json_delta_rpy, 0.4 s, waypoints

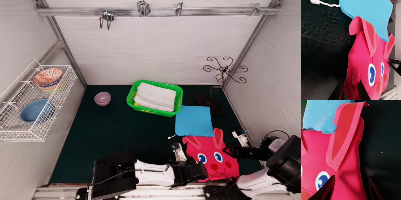R 206 -390 28, 40 48 -78, 19 -88 -44, 64. L 148 -142 58, 57 -43 -70, 14 -79 60, 19. Camera -58 60 793, 64 -1 -77, -1 -100 0

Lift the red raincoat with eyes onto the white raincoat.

{"right": {"position": {"x": -1.9, "y": 2.1, "z": -1.5}, "rotation": {"roll": -0.2, "pitch": 0.6, "yaw": 0.6}, "grip": 0.25}, "left": {"position": {"x": -0.9, "y": 0.6, "z": -1.5}, "rotation": {"roll": 0.3, "pitch": 0.3, "yaw": -0.2}, "grip": 0.00}}
